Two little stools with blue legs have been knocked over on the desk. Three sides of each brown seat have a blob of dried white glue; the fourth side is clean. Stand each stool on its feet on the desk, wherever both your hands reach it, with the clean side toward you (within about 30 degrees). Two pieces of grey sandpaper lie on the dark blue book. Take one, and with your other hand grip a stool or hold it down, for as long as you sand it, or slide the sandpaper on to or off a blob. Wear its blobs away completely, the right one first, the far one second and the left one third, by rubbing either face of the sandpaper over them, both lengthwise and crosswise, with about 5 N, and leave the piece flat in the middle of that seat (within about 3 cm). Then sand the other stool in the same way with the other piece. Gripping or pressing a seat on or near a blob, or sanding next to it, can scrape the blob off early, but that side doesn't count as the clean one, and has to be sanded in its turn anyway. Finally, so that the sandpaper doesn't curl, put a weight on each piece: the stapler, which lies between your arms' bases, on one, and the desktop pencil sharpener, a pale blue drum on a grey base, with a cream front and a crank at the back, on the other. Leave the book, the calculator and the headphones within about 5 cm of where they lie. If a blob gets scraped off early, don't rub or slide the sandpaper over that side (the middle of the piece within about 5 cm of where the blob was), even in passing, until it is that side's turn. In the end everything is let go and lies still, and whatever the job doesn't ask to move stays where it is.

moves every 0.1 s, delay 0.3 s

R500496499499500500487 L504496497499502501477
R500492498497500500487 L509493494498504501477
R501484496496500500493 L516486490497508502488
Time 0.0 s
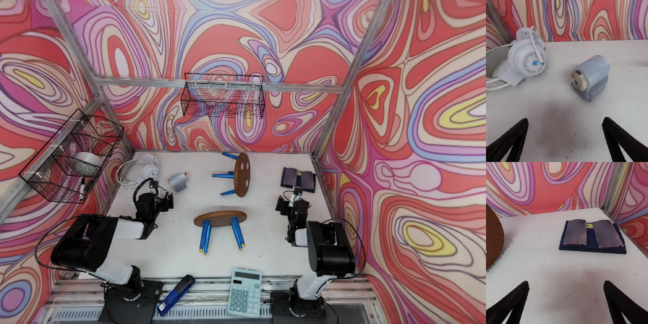C548 R563704385508537593599505490090 L407704387493544589600504506088

R501476496496500499500 L522479487497511503500
R501467496493499499500 L529474482494515505500
R501465494490499499500 L534472478491518507500
R501463490486499499500 L539469474490522508500
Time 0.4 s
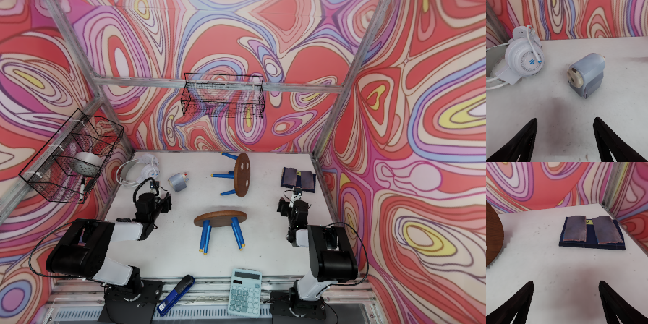C548 R563702383507540591599505490081 L410701385497546589600504501070

R502466486483499499500 L541470470488524509500
R502469482479499499500 L542474465486525510500
R502470479477498499500 L542475463484526511500
R502468475476498499500 L542474461485527512500
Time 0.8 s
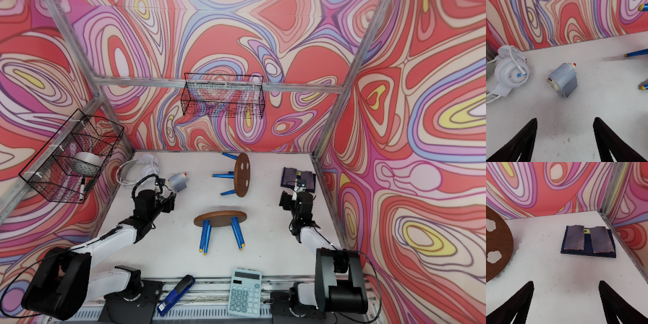C548 R563685382507547588599504490081 L423686378514550585597510478070

R502465473476498499500 L541471459485528512500
R501468472477498499500 L540470458486529512500
R501471472478498500500 L540468457487530511500
R501483474480498500500 L542474457488531512500
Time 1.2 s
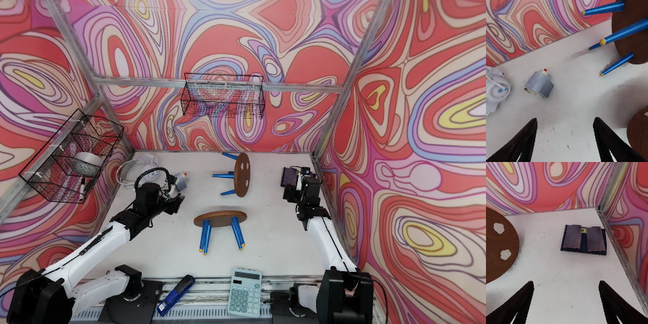C548 R564672379507559580600501490081 L437676371529560575588514454070

R501492477482499501500 L544482458489533514500
R500497480484499501500 L546493459490535516500
R500494484487499500500 L546497461492535516500
R500494489491499500500 L542502466495532515500
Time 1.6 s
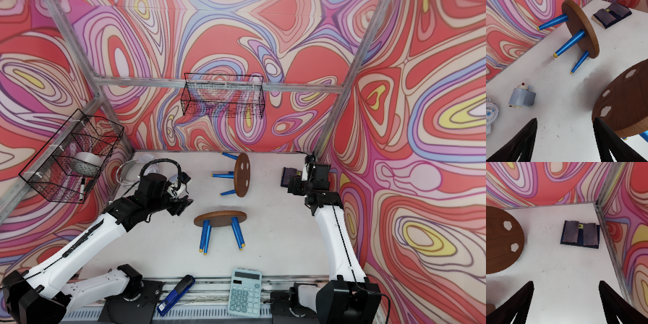C548 R564661374506571570600500491081 L455662359546570555564517425070

R500496492494499500500 L538504471498530513500
R500500494496499500500 L528505478499524510500
R501500496 L523504483500520508500
R501498498 L518502487501516506500
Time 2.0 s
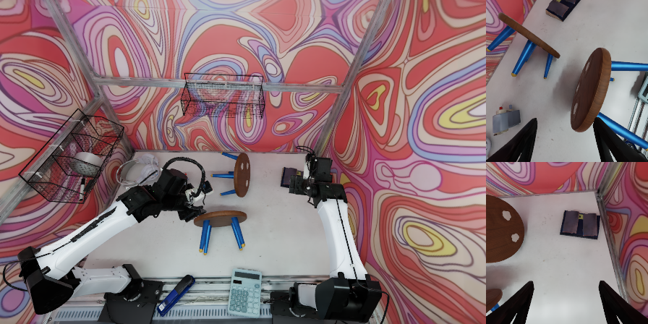C548 R564659371506576565600499492081 L469662350551578537536519409070

R501497499 L518502489501514505500
R500496500 L512500492501510503500
R500496501 L506498495501506502500
R500498501 L502497496501503501500
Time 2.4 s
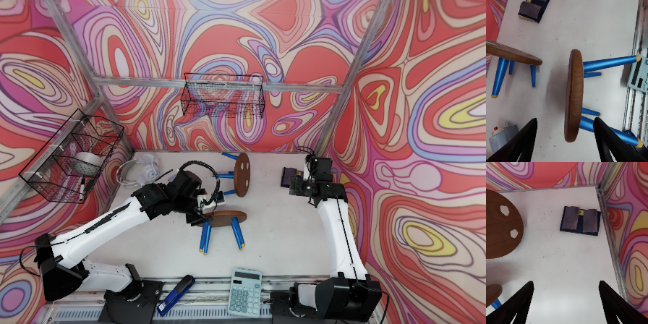C548 R564660370506578563600499492081 L476664346550582528518522404070

L501496497
L501496497
L501496498
L501496498
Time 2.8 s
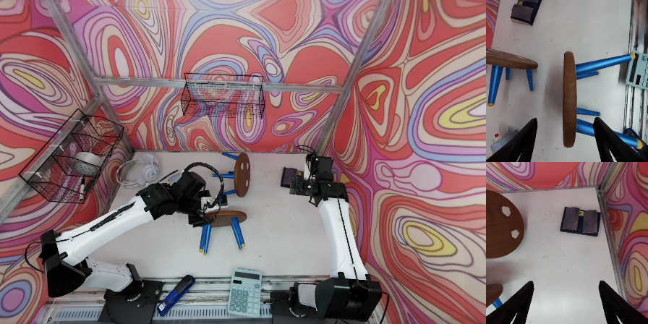C548 R564659370505578563600499493081 L477665345550582526514522404070

L501497499
hold
hold
hold
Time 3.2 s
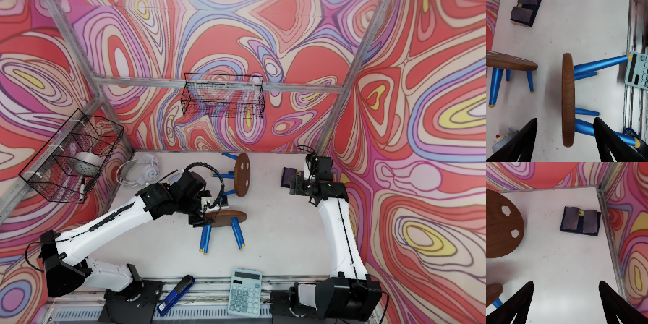C548 R564659370505578563600499493081 L478664345551582526513523404070

hold
L501506501
L503512501
L505521503
L507527505
L507525506
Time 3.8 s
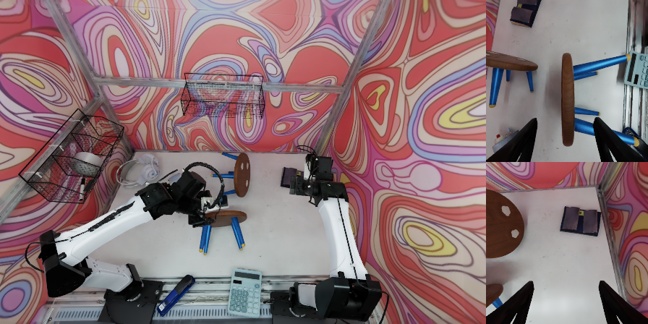C548 R564659370505578563600499493081 L478664345550582526513523403070

L508520507
L507517507
L506516507501498498500
L505515506
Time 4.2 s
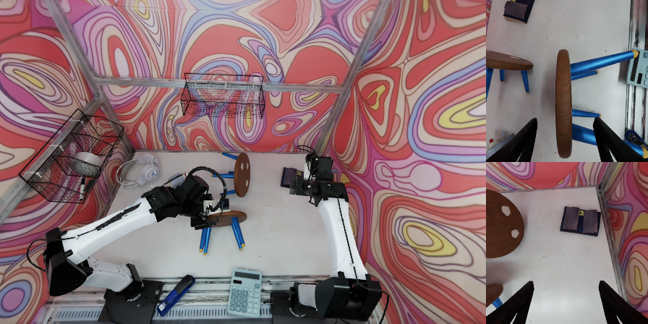C548 R564659370505578563600499493081 L479670345550583525512522403070

L505514506
L505514506
L504515505
L503516504
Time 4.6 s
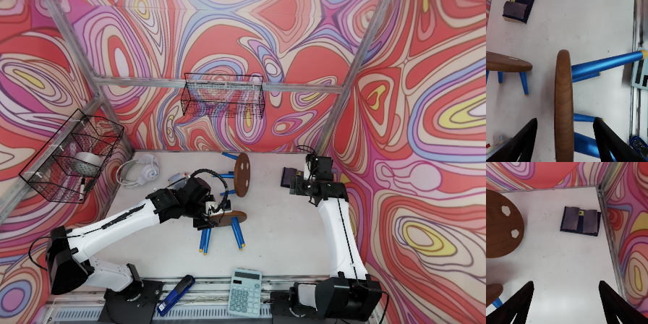C548 R564659370505578563600499493081 L481673346551582526512523403070

L502513503
L501510503
L501508503
L500508502
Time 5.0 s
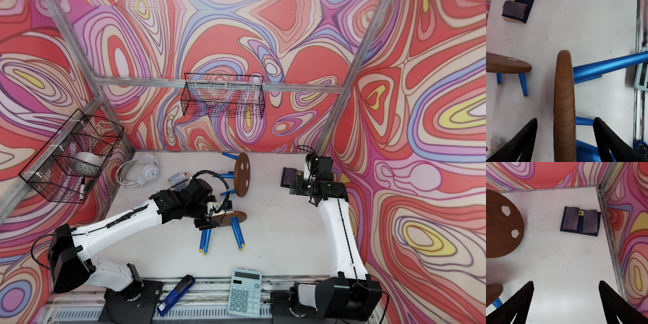C548 R564659370505578563600499493081 L481676347551582526512523403070

L500508502
L500508501
L499507501
L499504501
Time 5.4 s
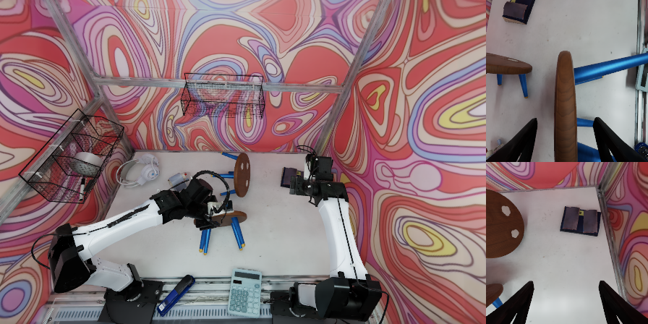C548 R564659370505578563600499493081 L482676347551582526513523404070

hold
hold
hold
hold
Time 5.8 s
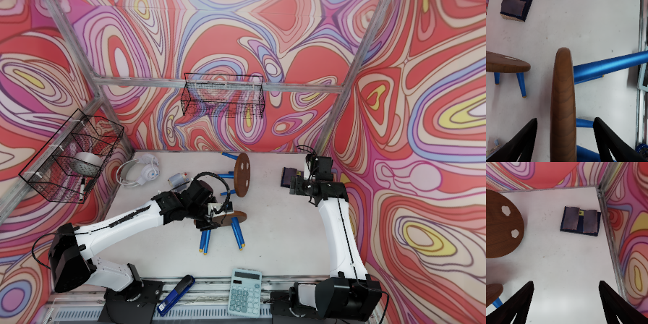C548 R564659370505578563600499493081 L482678348551582526513523404070

hold
L500500500500500501460
L500500500500500501460
L500500500500500501460
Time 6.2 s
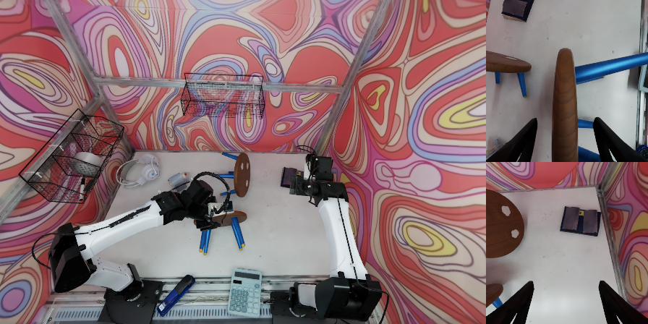C548 R564659370505578563600499493081 L482678348551582527514523404070

L500500500500500500469
L500499499500500500479
L500499499499501500481
L500499499499501500481
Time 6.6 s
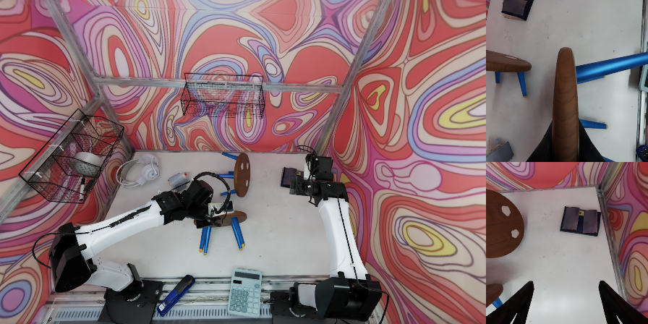C548 R564659370505578563600499493081 L482678348550582527514523404020

L500499499499501500481
L501491500500501499490
L503482500501501498490
L506463500503501496490
L508445501506501495490
L515428504513501493490
L519431508515502490490
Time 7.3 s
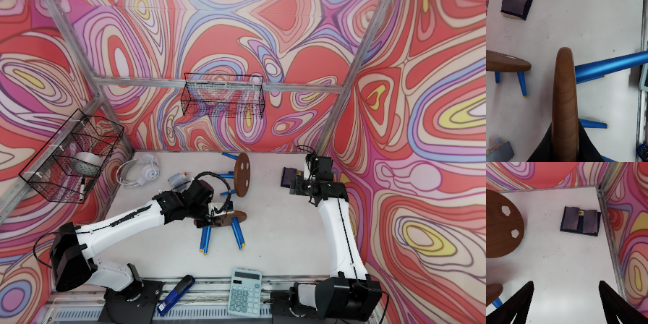C548 R564659370505578563600499493081 L481678348548584526513522403020

L526420514522502486490
L523432516520501486490
L529432518525501486490
L535431520530501486490
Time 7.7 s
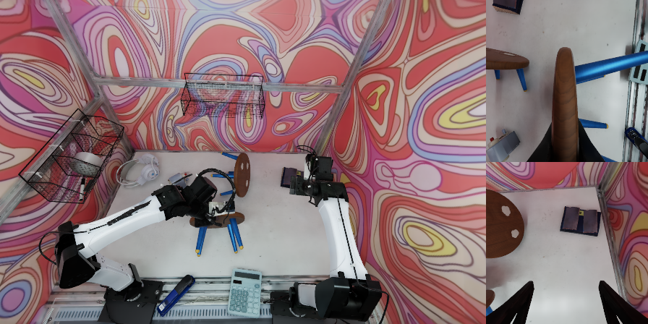C548 R564659370505578563600499493081 L482669345543586527510525404020

L532436519527501486490
L536432522531502483490
L530433524527500481490
L526433525525499480490
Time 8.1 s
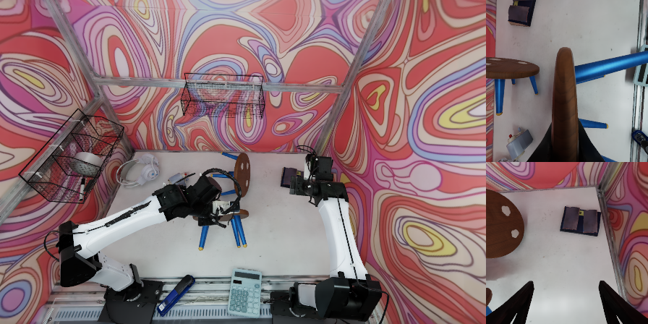C548 R564659370505578563600499493081 L487666344541585534504535406020

L533430525529500479490
L531432524527500480490
L529433523525499479490
L524435522521498479490
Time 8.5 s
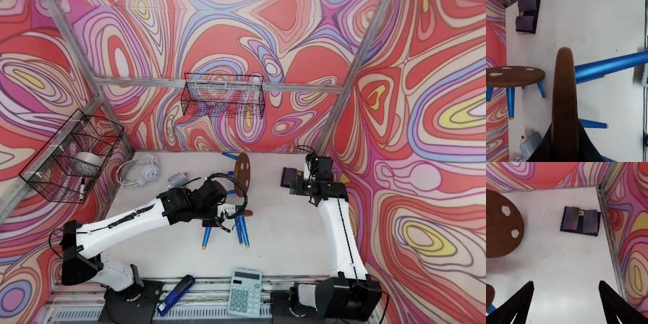C548 R564659370505578563600499493081 L489664345542582539502542409020

L530430523527499478490
L528431522526499479490
L527432521525498478490
L523434521521497478490
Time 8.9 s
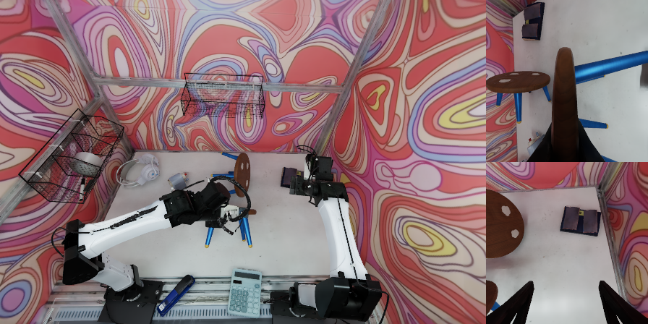C548 R564659370505578563600499493081 L492663345543579544498550413020

L528431522527498478490
L526433522526498479490
L525433521524498478490
L532432519528499477490
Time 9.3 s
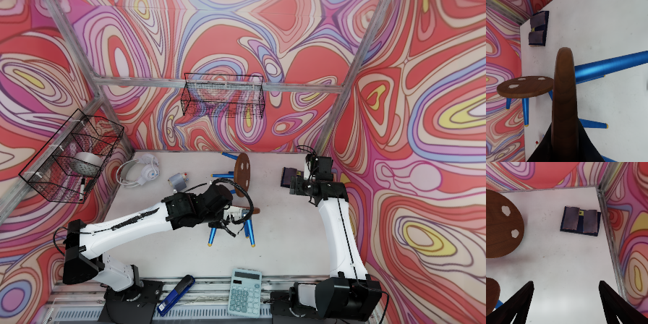C548 R564659370505578563600499493081 L495661345545576547497554416020

L528433519526498477490
L525434519524497478490
L520432520520496477490
L515430521519495477490
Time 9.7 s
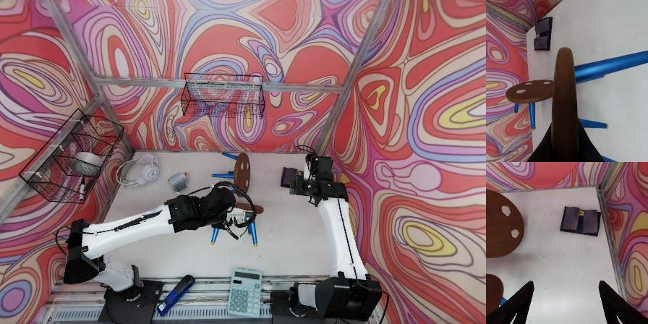C548 R564659370505578563600499493081 L500662344548571551493561421020

L514429521519494477490
L514430521519494477490
L514431520518494477490
L525432515523498476490
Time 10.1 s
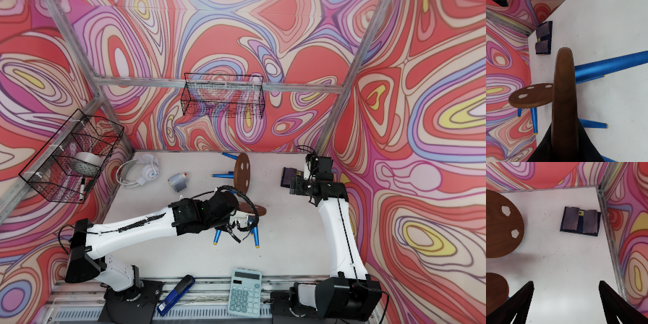C548 R564659370505578563600499493081 L501661345548570553492563423020

L534436510527501476490
L542442505529504477490
L544455503528505479490
L541467503527505481490
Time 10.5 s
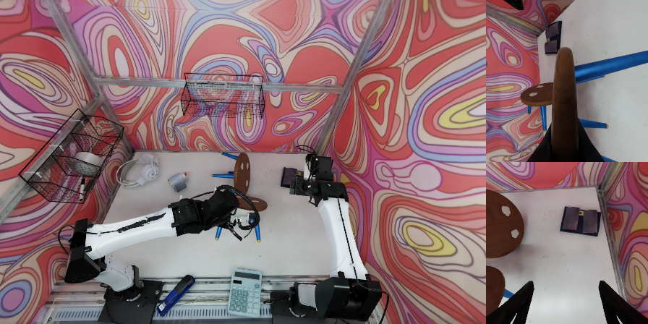C548 R564659370505578563600499493081 L503656347551561561495572431020

L538475506526503483490
L538480509526502483490
L538482509525502483490
L537481508525503482490
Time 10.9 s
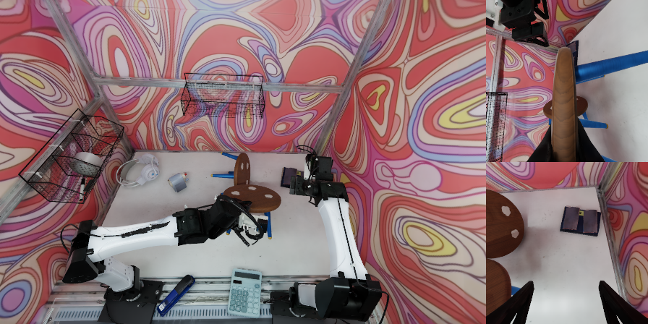C548 R564659370505578563600499493081 L514652344561542567495587451020

L535478506524504480490
L533474504524505479490
L532471503524506477490
L530470502524506477490
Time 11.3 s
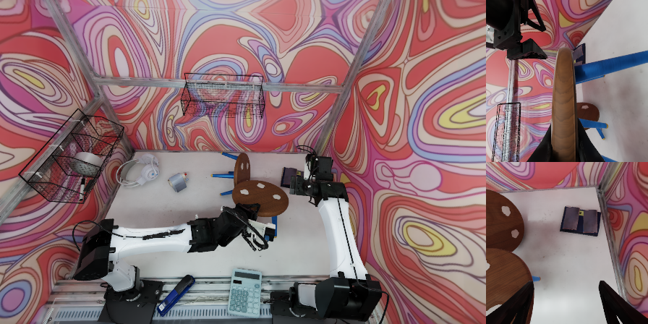C548 R564659370505578563600499493081 L521659345563532571491593465020

L529471502524506476490
L527472500524507475490
L526479500523508475490
L524484499522508476490
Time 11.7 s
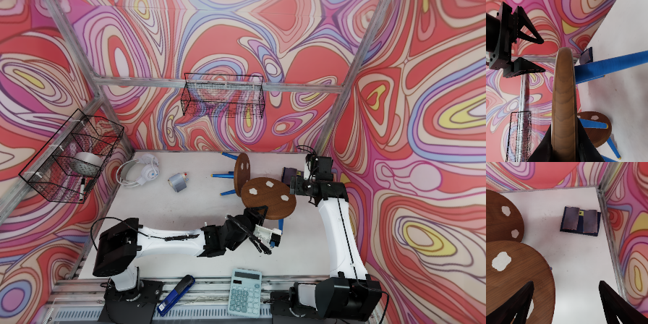C548 R564659370505578563600499493081 L530665347567517572492598483020

L518491498518508478490
L514495496513508481490
L510496496510508482490
L507483495509507481490
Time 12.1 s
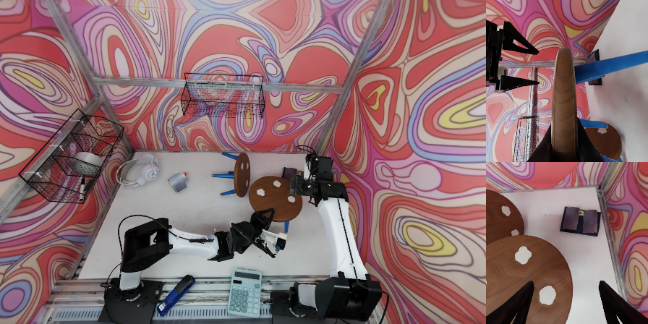C548 R564659370505578563600499493081 L536676348569508572493600496020

L505486495507507482490
L503490494506507483490
L503494494505507484490
L503492494505507485490
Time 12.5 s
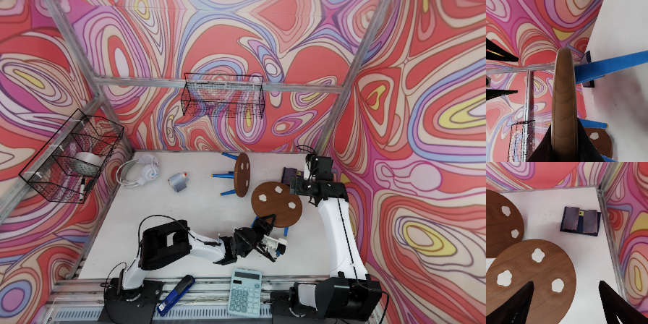C548 R564659370505578563600499493081 L538685349569509571490599497020

L502494494504507487490
L502499494503507489490
L501504494503507491490
L501506494502507492490
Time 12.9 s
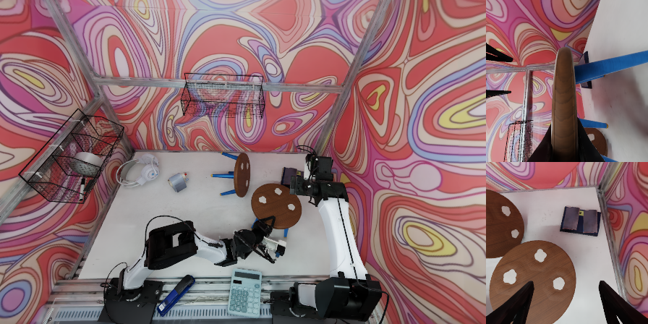C548 R564659370505578563600499493081 L538688349570507572493600498020

L501509493502507493490
L501511493501507495490
L500513493501507496490
L500515493501507497490
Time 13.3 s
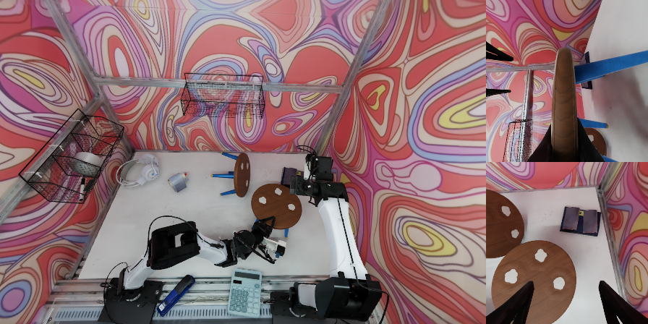C548 R564659370505578563600499493081 L538689349570505572495600498020

L500518493500507498490
L500519493500507498490
L500518493500507498490
L500518493500507498490
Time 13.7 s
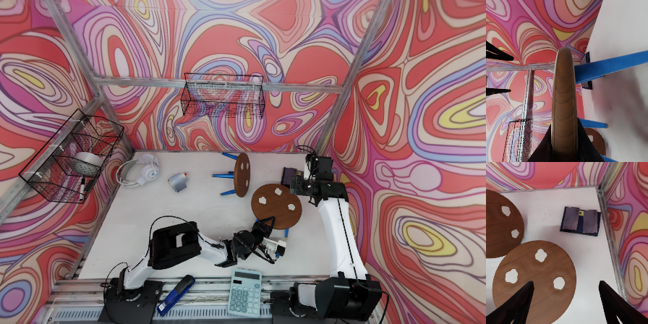C548 R564659370505578563600499493081 L538689349570504572496600499020

L500518493500507499490
L500517493500507499490
L500518493500507499490
L500516494500507499490
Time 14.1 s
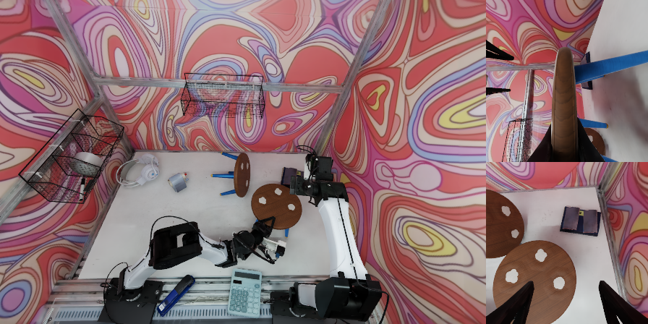C548 R564659370505578563600499493081 L538690349570503572497600499020

L502514494499506501490
L503512494499506502490
L504511493499505503490
L504511494499504503490
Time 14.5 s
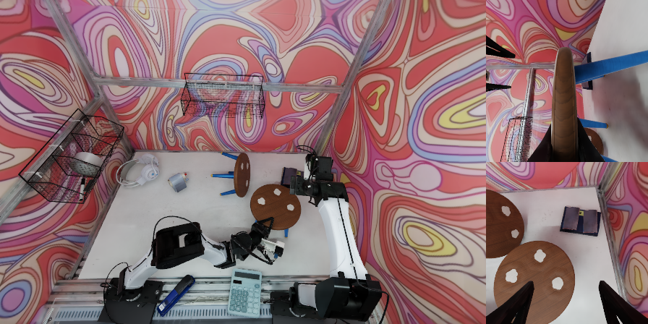C548 R564659370505578563600499493081 L537691349571500571501600500020

L503511495499503504490
L501510497499502503490
L500510498499501503490
L500510499499500503490
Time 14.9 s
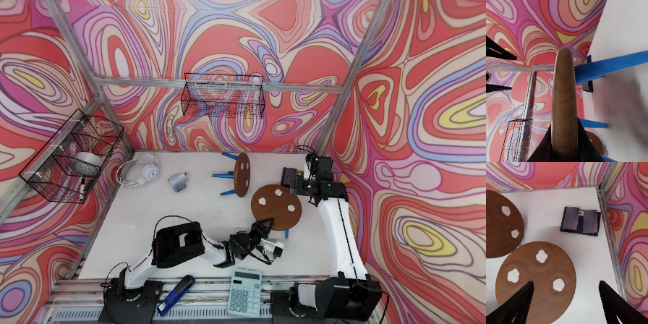C548 R564659370505578563600499493081 L537691348573500568501600500020

L499510500499500503490
L499510500499500503490
L500510500499500503490
L499510500499500503490
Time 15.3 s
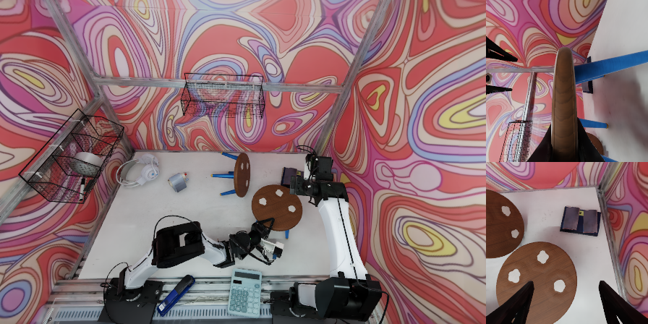C548 R564659370505578563600499493081 L537691348574499568501600500020

L499509500499499503490
L499509500499499503490
L499509500499499503490
L499509500499499503540
L499509500499499503540
L499507500499499503540
L499497501499499501516
L500489501500499498510
L500488502500499497500
L500486502500499497500
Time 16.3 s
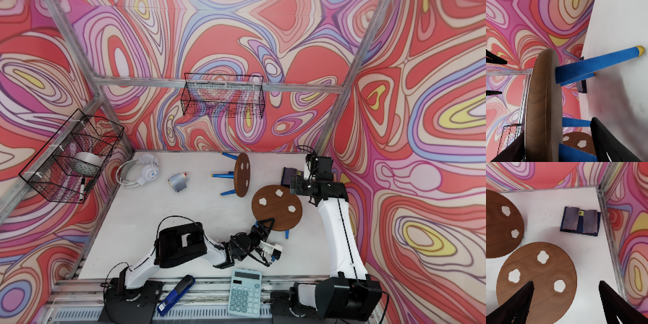C548 R564659370505578563600499493081 L537697348574504567496600499071

L500487501500499497500
L500487501501499497500
L496479494501499496500
L492473487501499497500
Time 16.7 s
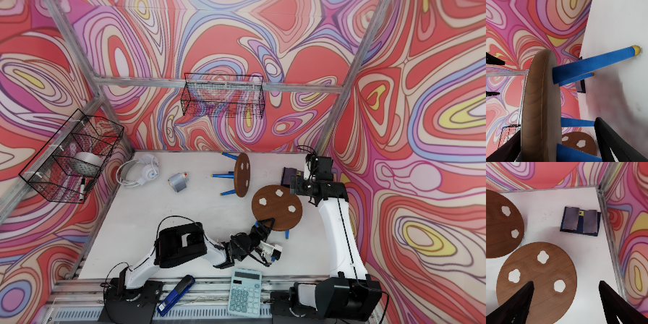C548 R564659370505578563600499493081 L537697348574505567495600498073

L483478475
L476487467
L468500476493496494500
L462504488487493487500
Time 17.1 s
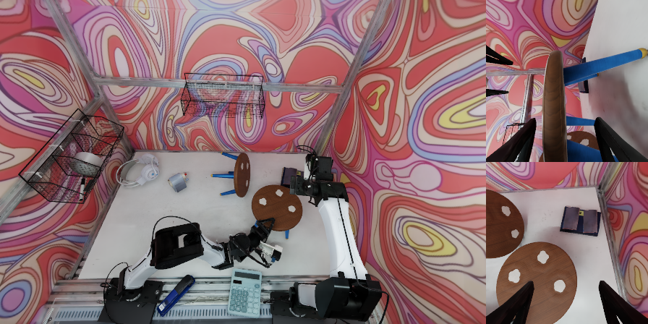C548 R564659370505578563600499493081 L536690344575502567497600499073

L462501510480489478500
L464497525476487472500
L467496533474486467500
L466499536473486466500
